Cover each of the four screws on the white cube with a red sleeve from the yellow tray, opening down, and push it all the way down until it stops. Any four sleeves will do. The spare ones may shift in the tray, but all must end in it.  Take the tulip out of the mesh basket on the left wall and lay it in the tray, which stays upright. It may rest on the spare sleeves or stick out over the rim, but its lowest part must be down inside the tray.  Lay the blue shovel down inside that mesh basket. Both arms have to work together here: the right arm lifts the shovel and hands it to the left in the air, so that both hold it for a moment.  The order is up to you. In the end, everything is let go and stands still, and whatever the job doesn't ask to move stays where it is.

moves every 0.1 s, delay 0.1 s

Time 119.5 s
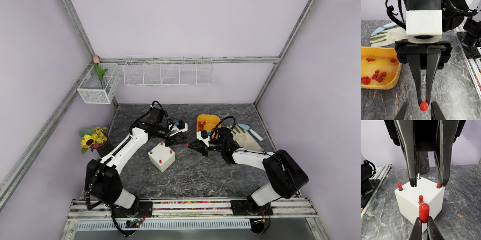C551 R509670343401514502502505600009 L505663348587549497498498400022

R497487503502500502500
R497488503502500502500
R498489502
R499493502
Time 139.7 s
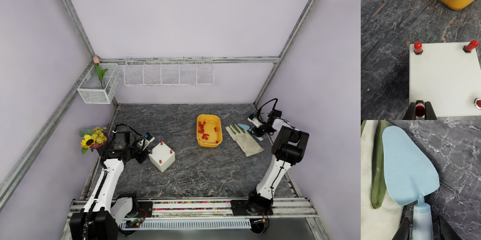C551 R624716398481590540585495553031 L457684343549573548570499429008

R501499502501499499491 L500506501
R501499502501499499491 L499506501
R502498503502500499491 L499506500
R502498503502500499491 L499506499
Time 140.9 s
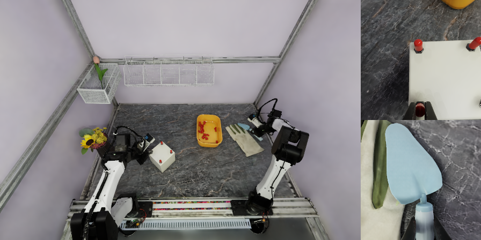C551 R624716398481590540585494553019 L457686343550571549570501428008

L499507496
L499507496
L499506496
L499506497
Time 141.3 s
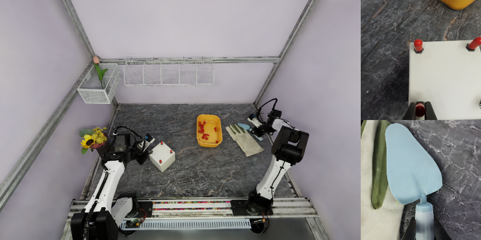C551 R625716398481590540585494553019 L457686343550571549570501428008

L499506497
L500506497
R500499500500500501490 L500502498497499500514
L500498500497499500514
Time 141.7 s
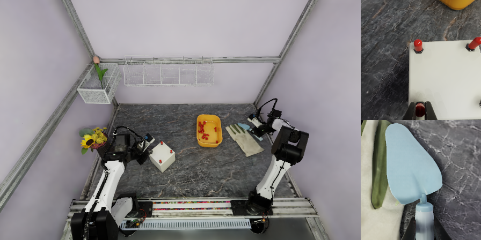C551 R625716398482590540585494553019 L457687343550571549569500428013

R500490500 L500497501498499500509
R500481500 L500492504
R495467499 L500487506503499500500
R490454499 L499485506504499500500
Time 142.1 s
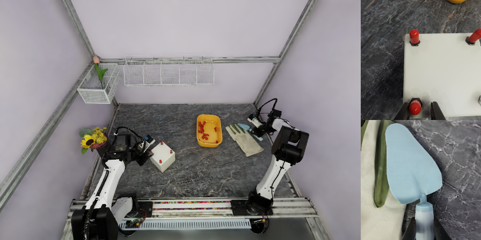C551 R624715397481590538585496553019 L457689341550574545570496428022

R490456499 L499485507504499501500
R479448496 L500470508504499501500
R470444493 L500454508505499500500
R457441488 L506442507508497500500
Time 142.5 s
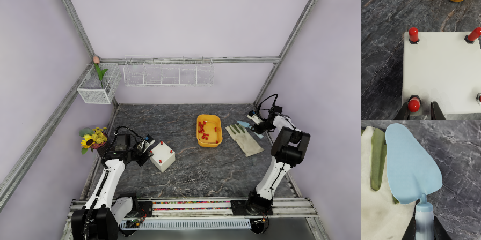C551 R618705397480590538583495555019 L457685342550574545570497429022

R449439485 L513441502510495500500
R451451482499505501490 L522456495511492499526
R457467480497508502490 L524467495512489499526
R463480479494510503490 L523474498514486498514
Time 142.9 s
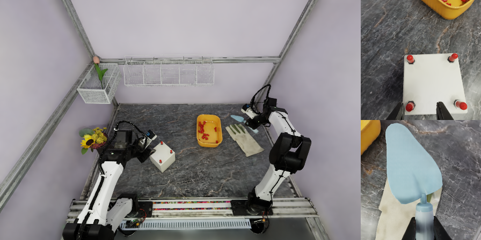C551 R601688394480589541582492556019 L464674339549570551570504429047

R478490484495509502490 L512482505511486498500
R477490485495510502490 L511483508513484497500
R473490485496512502490 L514481509516482497500
R465489483496513503490 L524480505519483496500
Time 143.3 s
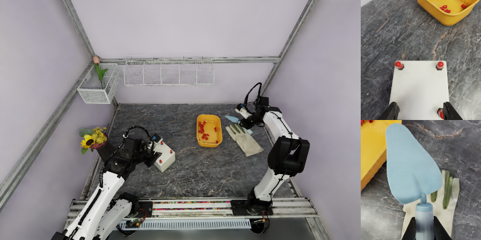C551 R592687391481591537585497552019 L471675335544568558574510434047

R472488487497511503490 L515476509517483495500
R473489488497512503490 L512474513519480494500
R472491488496514503490 L513473513520479493500
R467491485496515503490 L523475507521481493500
